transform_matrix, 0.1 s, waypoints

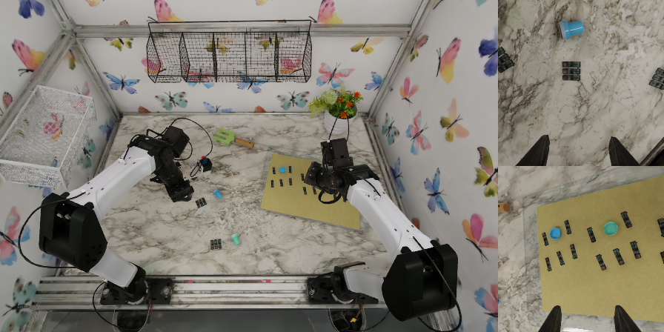R 305 -239 158, 53 11 -84, -29 -91 -30, 45. L 267 174 142, 7 -14 -99, -88 -47 1, 54. Camera -142 -29 878, 57 0 -82, 0 -100 0
right matrix: 0.799 -0.286 0.528 0.305 -0.400 -0.910 0.112 -0.239 0.449 -0.301 -0.842 0.158; gripper: 0.045
left matrix: 0.463 -0.884 0.065 0.267 -0.873 -0.467 -0.141 0.174 0.155 0.009 -0.988 0.142; gripper: 0.054

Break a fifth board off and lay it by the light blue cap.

right matrix: 0.892 -0.003 0.452 0.277 0.000 -1.000 -0.006 -0.277 0.452 0.006 -0.892 0.170; gripper: 0.048
left matrix: 0.456 -0.887 0.066 0.261 -0.876 -0.461 -0.143 0.178 0.157 0.007 -0.988 0.148; gripper: 0.055
